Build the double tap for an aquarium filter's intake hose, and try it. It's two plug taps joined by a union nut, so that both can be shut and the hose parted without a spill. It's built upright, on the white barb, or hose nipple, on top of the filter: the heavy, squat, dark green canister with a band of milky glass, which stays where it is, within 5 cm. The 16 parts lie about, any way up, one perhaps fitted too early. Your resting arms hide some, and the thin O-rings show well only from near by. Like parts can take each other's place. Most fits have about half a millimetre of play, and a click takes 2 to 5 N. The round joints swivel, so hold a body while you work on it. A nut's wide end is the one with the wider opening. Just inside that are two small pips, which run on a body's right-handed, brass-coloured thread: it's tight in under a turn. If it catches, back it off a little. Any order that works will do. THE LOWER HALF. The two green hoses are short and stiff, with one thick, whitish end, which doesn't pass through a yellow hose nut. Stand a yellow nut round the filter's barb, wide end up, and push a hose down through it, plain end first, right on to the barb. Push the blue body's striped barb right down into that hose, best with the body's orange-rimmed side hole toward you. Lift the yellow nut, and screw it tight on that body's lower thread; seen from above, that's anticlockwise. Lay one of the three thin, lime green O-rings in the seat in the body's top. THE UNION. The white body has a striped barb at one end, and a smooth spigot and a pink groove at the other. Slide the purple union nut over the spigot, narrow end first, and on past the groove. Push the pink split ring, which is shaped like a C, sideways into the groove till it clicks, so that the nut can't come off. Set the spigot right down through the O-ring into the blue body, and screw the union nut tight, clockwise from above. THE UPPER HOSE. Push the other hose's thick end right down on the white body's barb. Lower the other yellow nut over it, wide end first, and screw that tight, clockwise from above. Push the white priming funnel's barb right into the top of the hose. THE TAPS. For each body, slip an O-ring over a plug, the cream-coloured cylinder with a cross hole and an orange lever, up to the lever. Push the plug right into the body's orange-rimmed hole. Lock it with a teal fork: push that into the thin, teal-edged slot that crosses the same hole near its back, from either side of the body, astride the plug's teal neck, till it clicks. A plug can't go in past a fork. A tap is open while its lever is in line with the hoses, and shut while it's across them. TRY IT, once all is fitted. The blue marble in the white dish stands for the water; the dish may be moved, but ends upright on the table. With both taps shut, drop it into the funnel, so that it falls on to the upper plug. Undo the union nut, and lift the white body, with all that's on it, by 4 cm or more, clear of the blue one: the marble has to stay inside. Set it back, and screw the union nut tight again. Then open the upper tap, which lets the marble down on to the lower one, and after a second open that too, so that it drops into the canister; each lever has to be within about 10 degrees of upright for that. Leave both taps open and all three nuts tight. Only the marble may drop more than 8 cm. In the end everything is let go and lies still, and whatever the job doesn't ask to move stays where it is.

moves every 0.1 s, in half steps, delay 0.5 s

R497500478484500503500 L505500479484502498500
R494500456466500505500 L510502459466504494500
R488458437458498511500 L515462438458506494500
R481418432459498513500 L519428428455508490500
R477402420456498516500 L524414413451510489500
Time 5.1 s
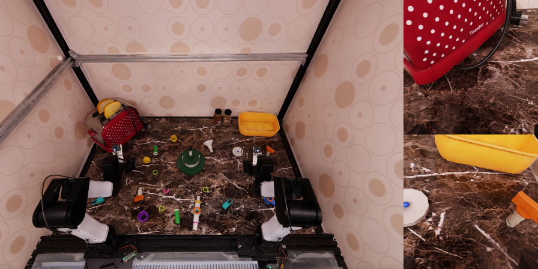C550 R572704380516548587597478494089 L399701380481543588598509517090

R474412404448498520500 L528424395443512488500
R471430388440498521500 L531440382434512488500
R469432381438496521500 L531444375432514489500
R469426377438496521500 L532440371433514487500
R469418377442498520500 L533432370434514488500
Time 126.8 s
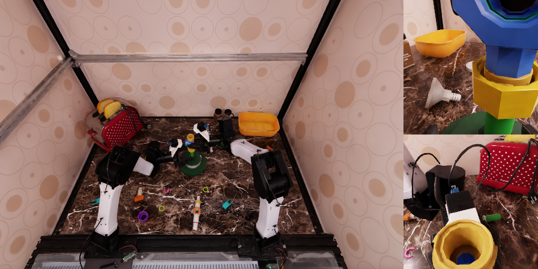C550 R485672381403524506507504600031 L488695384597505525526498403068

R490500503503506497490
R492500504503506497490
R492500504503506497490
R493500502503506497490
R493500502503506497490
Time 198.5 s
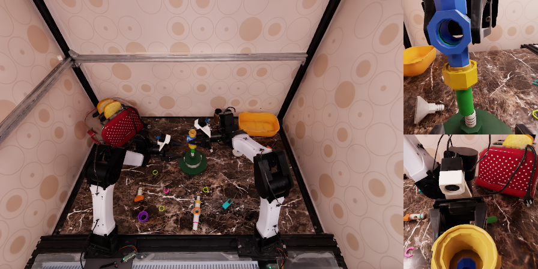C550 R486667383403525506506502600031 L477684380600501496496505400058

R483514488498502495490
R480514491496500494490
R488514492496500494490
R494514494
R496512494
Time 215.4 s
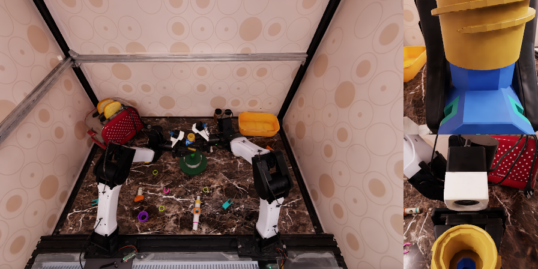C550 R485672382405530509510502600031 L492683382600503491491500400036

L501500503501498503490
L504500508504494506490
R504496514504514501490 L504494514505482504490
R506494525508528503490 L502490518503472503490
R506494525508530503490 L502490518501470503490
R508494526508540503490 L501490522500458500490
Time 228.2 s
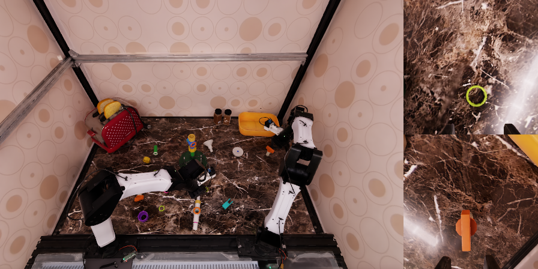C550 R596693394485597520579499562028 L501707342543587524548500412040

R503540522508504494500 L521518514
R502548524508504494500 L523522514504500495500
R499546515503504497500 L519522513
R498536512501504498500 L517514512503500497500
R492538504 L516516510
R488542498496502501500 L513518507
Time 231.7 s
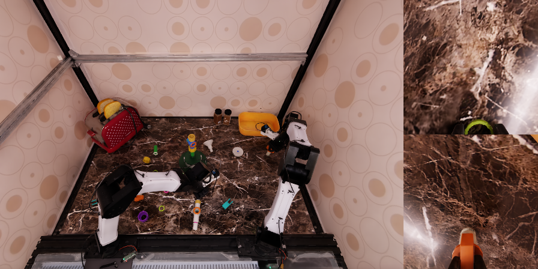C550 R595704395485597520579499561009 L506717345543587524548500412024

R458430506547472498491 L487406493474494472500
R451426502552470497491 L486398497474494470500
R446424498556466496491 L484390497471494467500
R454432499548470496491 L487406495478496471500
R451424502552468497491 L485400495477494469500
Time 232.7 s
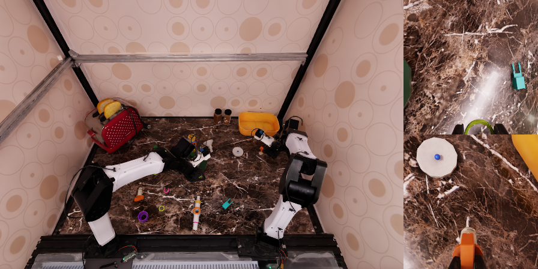C550 R580693388475586544562480576009 L502689348563577504553461425024

R433420485562462498491 L480388495469494455500
R433422481562462498491 L479388499470494453500
R433420481564462499491 L480390502472494452500
R432420476565462497491 L480390504474494453500
R430420476565462497491 L478396501476494453500
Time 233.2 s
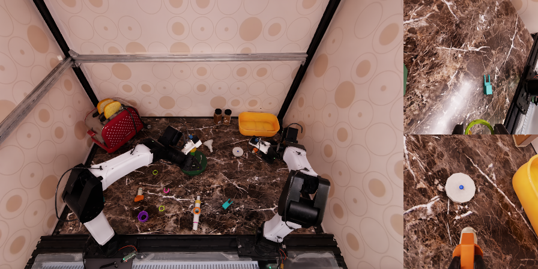C550 R570687381465574557549463579009 L498675352577564499550439438024

R431420474565462497491 L475404498474494453500
R433420472564462499491 L474414495473494455500
R434422471564462499491 L473416497475494455500
R435422469564462499491 L473420497478496459500
R433422466565464497491 L472424496480496459500
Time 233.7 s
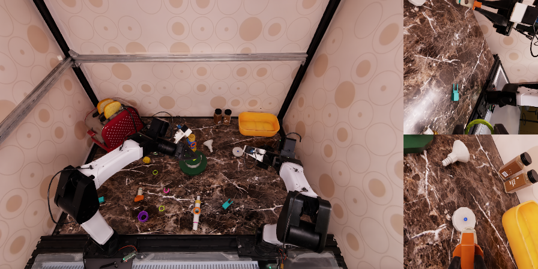C550 R556680374450554567533440573009 L494660357591541496536416460024

R435420462565464497491 L474440495487496466500
R434420460565464497491 L477454494491494471500
R436422459565466497491 L512464491500494481500
R437426457564466499491 L543470492507494487500
R437426455564466499491 L559474476509498493500
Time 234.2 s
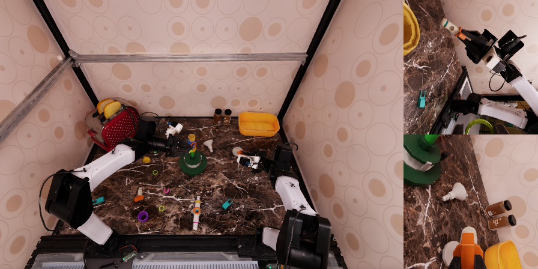C550 R546674368436536568522424561009 L489653360598521498520404481024

R439426455566468500491 L564488461508504494500
R440426454566468500491 L538496475505500498500
R441426450565470502491 L515498493505498498500
R445428451563470503491 L501500503505494498500
R450436455556474503491 L497500503505496498500
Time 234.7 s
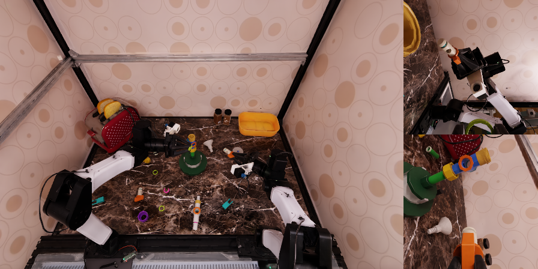C550 R532666361421516559511409539009 L492650359600510500509401490024

R464448464546480501491 L497500501505496498500
R471456469540484501491
R475462474535488502491
R474470476531490502491 L498496499
R480472478527492501491 L499494497
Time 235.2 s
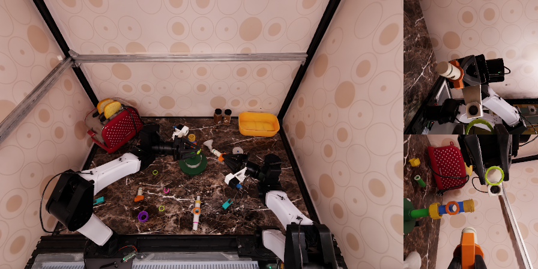C550 R521659354411501545507401514009 L498649355600509498509401490024

R486474480525494502491 L499494497
R489476483523496502491 L499494497
R486478485523496502491 L499494497
R484478484521494501491 L499494497
R488480485520496503491 L499494497
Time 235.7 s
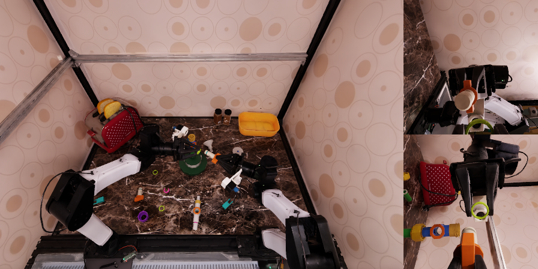C550 R514655350406494534507400500009 L498650356600508499508401489024

R493478489518498502491 L499494497
R499478491518500502491 L499494497
R501478492516502502491 L499494497
R501478492516502502491 L499496497
R500478494514502503491 L499496497
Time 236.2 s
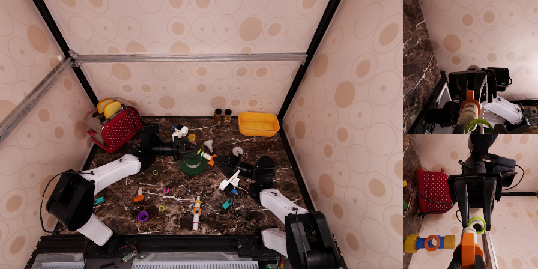C550 R511654348405492529507400496009 L498650356600508500508401488024

R500480494514502503491
R501484496510502501491
R503490499506502502491
R502496501
hold
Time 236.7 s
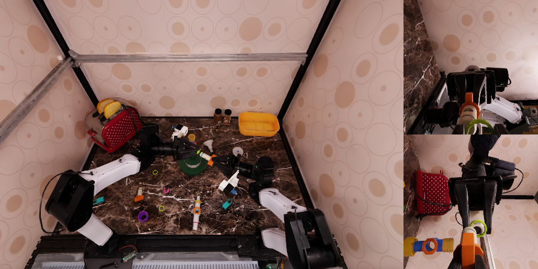C550 R510654347404491527507400493009 L498650356600508500508401488024

R501504503
R501504503
R499504502
hold
hold
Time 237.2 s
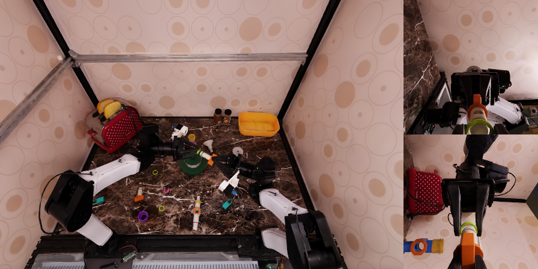C550 R510651346404489527508401487009 L498649356600508500508401487024

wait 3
L499502502499498502500
L499502504501494503500
L499500504501494503500
L497496503504492501500
L500496500504494501500
L504500499
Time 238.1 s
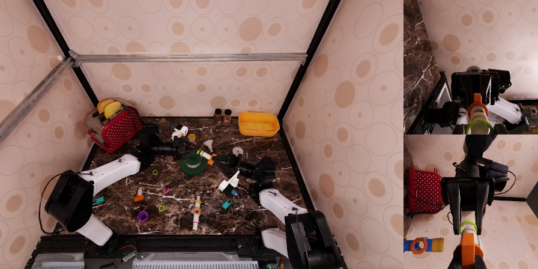C550 R511651346405489528508401487009 L498649356600508500508401488024

L507504498
L510506497
L508508496499500502500
L506508496
L505506498
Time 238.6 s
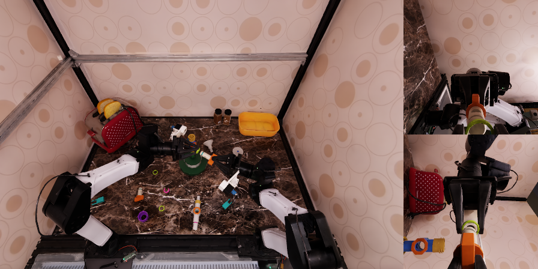C550 R510651346405489528508401488009 L497648356600509503509401487024

L505506498
L504506499
L503504499
L503504499
L503504499
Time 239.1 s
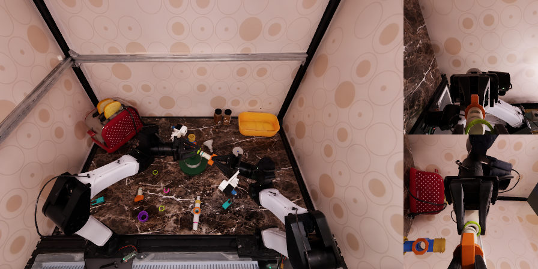C550 R510651346405489528508401488009 L498649355600509503509401487024

L502504501
hold
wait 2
L494502504
L489502507
L487504508
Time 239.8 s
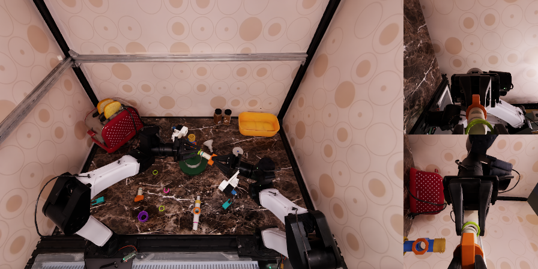C550 R510651346405489528508401488009 L498649355599510503510401487024

L492502504
L497502501
L503502497
L503502497
L503504497
L503504497
L503502497
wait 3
L502498501
L504496501
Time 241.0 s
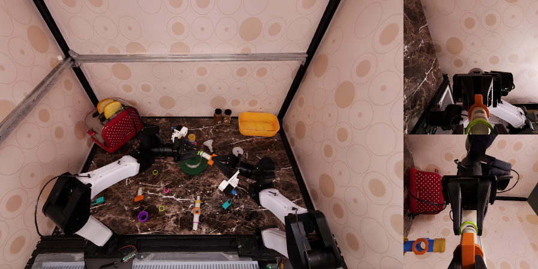C550 R510652346405489528508401488009 L498650355599510503510401487024

L506496500
L509496499
L510498497
L510498497
L507498498
L504498499
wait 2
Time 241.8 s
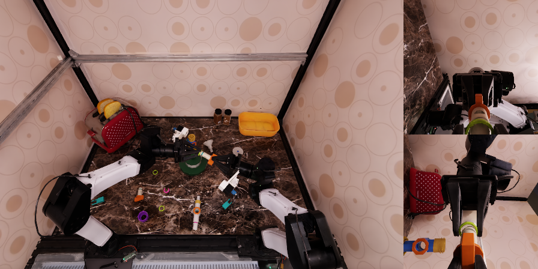C550 R510652346405489528508401489009 L499650354599510503511401487024

hold
L504498501
L506498500499498497500
L509498499
L511500498
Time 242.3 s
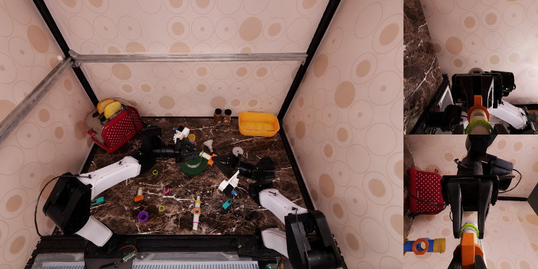C550 R510652346404489528508401489009 L500650354599510503511401487024

L513500498
L514500496
L516502497
L522504493
L523504489
L522504491
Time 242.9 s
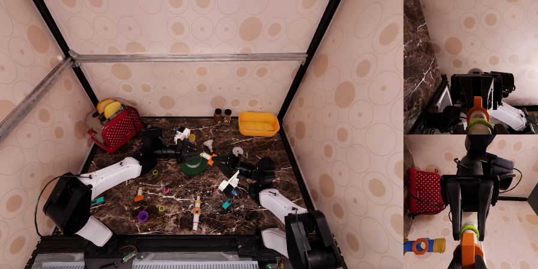C550 R510652346405489528508401488009 L501650353599510504510401488024

L517502495
L515504495
L515504493501504498500
L513504494
L512502496
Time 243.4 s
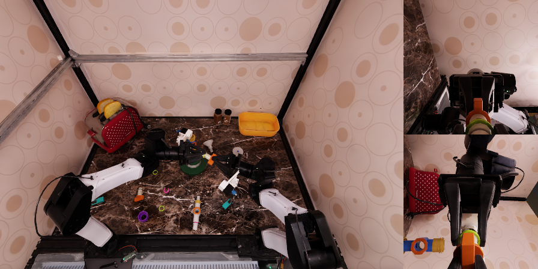C550 R510651346405489528508401488009 L504650352599510505510401488024

L509502499
L506502500
L506502500
L506500500
L504500499
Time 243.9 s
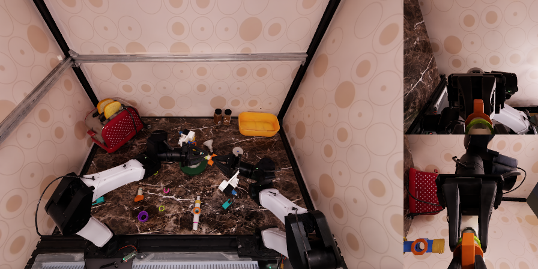C550 R510651346404489527508401488009 L506651350599510504510401488024

hold
hold
hold
hold
L499498502502500501514
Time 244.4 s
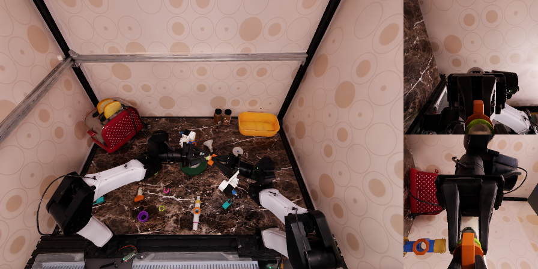C550 R510652346404489527508401489009 L507651350599510504510401488024

L499498502502500501512
L499498502500500500507
hold
hold
hold
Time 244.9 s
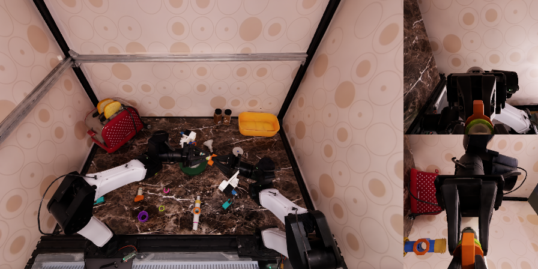C550 R510652346404489527508401489009 L507651350600509503510401488026

hold
hold
hold
hold
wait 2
L484502497499502502500
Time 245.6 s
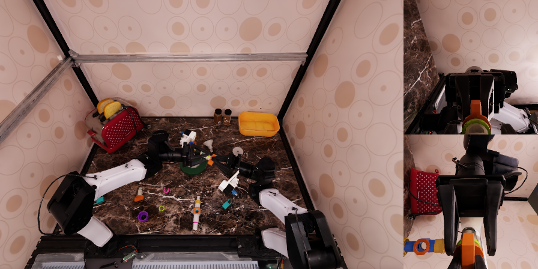C550 R510652346404489527508401489009 L507651350600509502509401487035

L468502493499504502500
L450500491502506501519
L434498488504504501519
R500508511499510497491 L423498484513504500510
R500516523497518497491 L420502481522506499500
R497524527494524498491 L424512486532506499500
R495526526496526499491 L429522492539506499500
R495532526494530498491 L434526496545506499500
R496532530494532498491 L436524497551506499500
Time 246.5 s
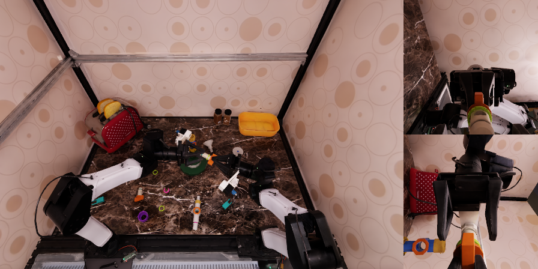C550 R510652347405489528508401488009 L501650351600509502509401486053

R494534534494536498491 L438522502558504497500
R496534537496540499491 L440522502562504498500
R493540538492540499491 L444526508564504499500
R495542539492542499491 L449532512564504499500
R496536537494540500491 L459542520561504500500
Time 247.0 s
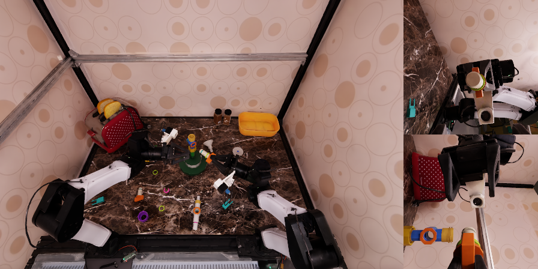C550 R509656351409491541506401490009 L487654353600508503509405469053

R497532533497538501491 L465552522559502501500
R498526529499532502491 L474552527558500503500
R495520526499528502491 L479548529561498502500
R487510525502518501491 L488546534561496502500
R479504524502510501491 L496546537560496504500
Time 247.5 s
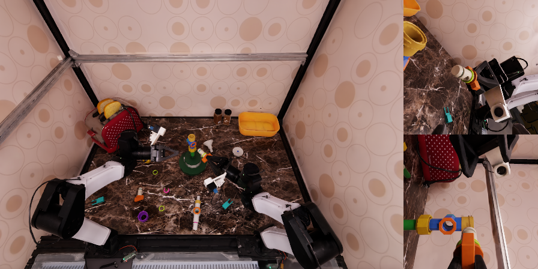C550 R506664356419496559503400496009 L475657358600506507509422437053

R477494530504504501491 L504544537558496503500
R477480534507502505491 L511540540558496503500
R483470524509500505491 L520534545556494503500
R488472511509498505491 L524528547556494505500
R492472504509498505491 L530526542552494503500
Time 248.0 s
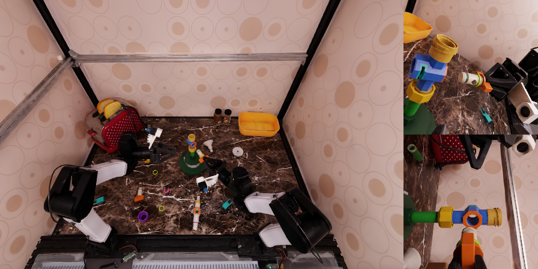C550 R503673360430503571499400503009 L472667366599505510511447416053

R491474501509498505491 L533526539547494504500
R491474501509498505491 L536528536539494503500
R491474501509496505491 L536528536535494504500
R493478502507496505491 L542522532525494502500
R496486501506498502491 L541520527516492502500
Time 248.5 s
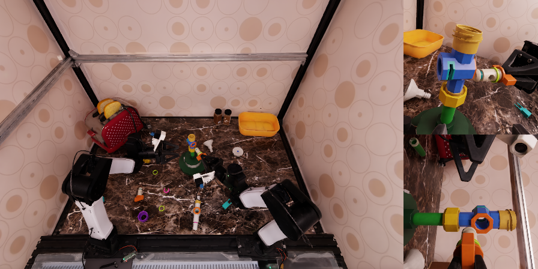C550 R501675365432505573498400505009 L474676374599504512513475404053

R496494499 L536516519508494501500
L530512512504494501500
L526508509
L523508506
L522510503497498501500
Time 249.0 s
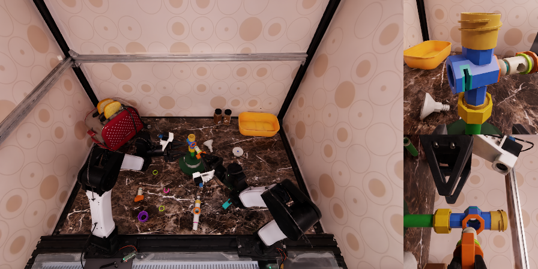C550 R500672365432500573501400501009 L483681381599503514514497401053

L514514503
L514514503
L515512501
L519512500497500501500
L517512500
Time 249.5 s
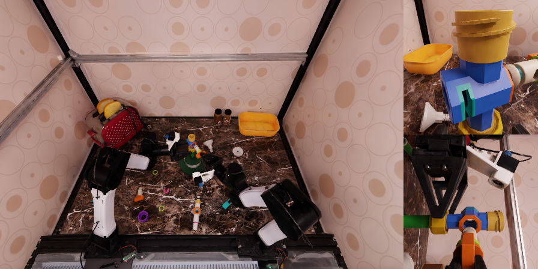C550 R500672365432500573501400500009 L488681382599503514514500401053

L510514501
L504514499495498502500
L502514501495498502500
L502514501495498502500
L502514501495498502500
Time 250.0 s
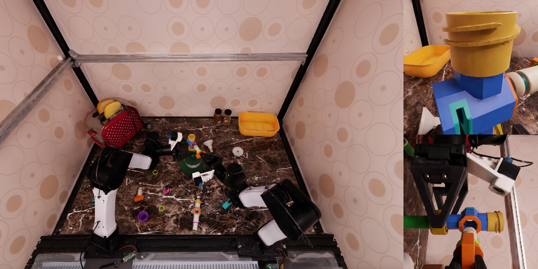C550 R500672365431500573500400500009 L491681382599502513513501401053

L503512499
L503508499
L501506498
L498504499
hold
hold
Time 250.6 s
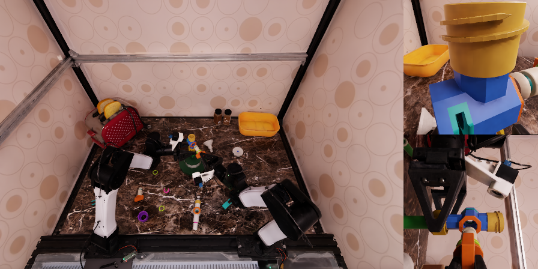C550 R500672365431500573500400500009 L492682382599503513513500401053

L498502499500500500473
L498502499500500500473
L498502499500500500485
L498502499500500500492
L498502499500500500492
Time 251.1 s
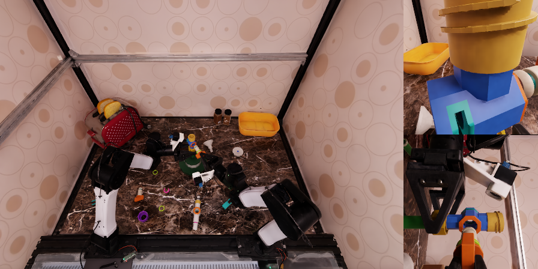C550 R500672365431500573500400500009 L492683382599504513513499401053

L498502499500500500492
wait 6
R498500499500494500491
R497502497498490499491
R499500502500492500491
R504498508
R504498512
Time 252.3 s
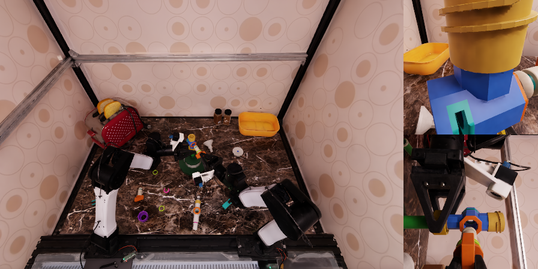C550 R500672365431500573500400500009 L492683382599504513513500401035

R502498511
R501504509
R501508509
R503508510
R503504510
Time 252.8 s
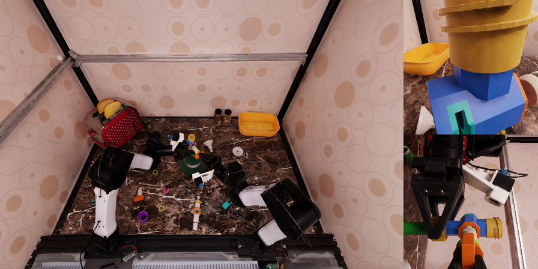C550 R498671365428500569500400500009 L492683382599503513513500401035

R504500508
R504500506
R507502505
R507504505
R507504505
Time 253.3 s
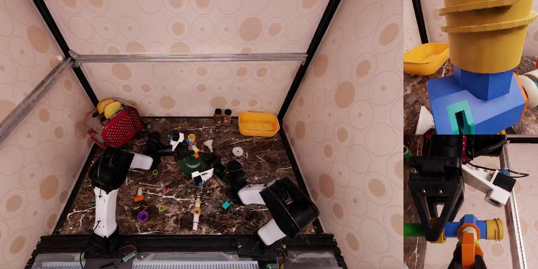C550 R498671366427500569500400500009 L492683382599503513513500401035

R505504504
R504504501
hold
hold
hold
R504502495
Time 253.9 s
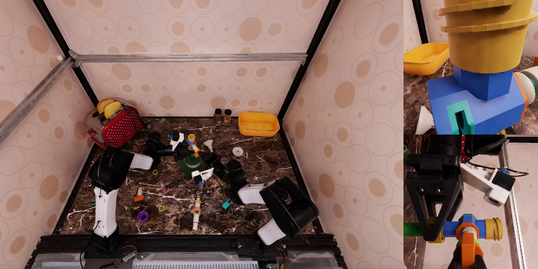C550 R498671367428500569500400500009 L492683382599503513513500401035

R507502492
R510504491
R510504491
R507502492
R502498494
R499498496
R499498497
R498498499
hold
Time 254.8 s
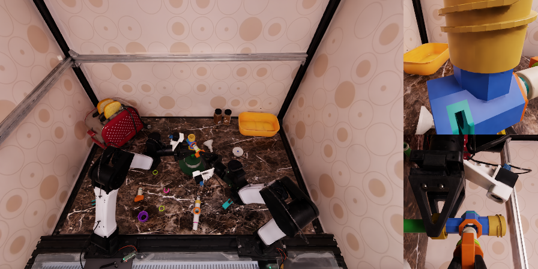C550 R499672367428501570500400501009 L492683382599503513513500401035

hold
hold
R498496499
R498496499
R498496499
R498496499
R500496500
R499496502
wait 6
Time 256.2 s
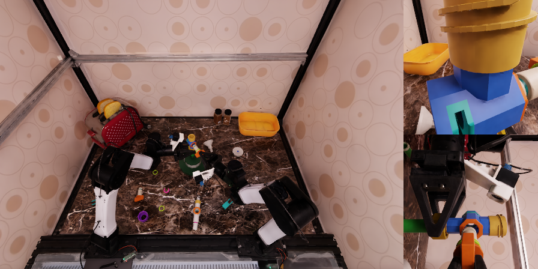C550 R499672367428501569500400501009 L492683382599503513513500401035

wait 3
R497498501
R497498503
R496498505
R495502507
R495504507
R494504511
R497504509
R497504509
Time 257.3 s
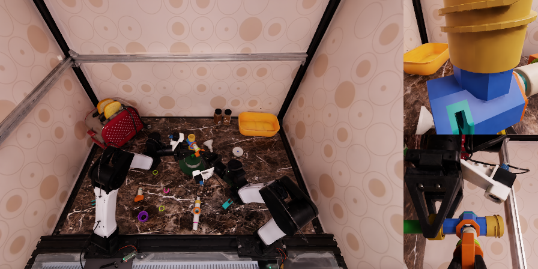C550 R498671368428499569501400500009 L492683382599503513514500401036

R495506507
R495504507
R495504507
R497504508
R497504508
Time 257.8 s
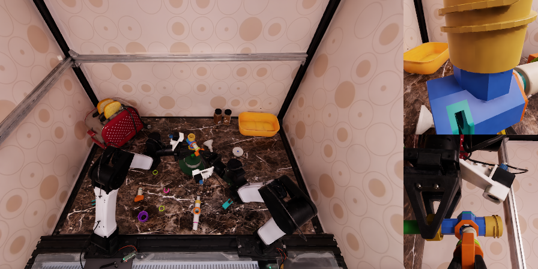C550 R498671368428499569501400499009 L492683382599503514514498401036

R497504508
R497504508
R497504508
R497504508
R497504508
R497504508
R499506504
R502506501
R505506498
R506506494
R510506491
R511506487
R513506486
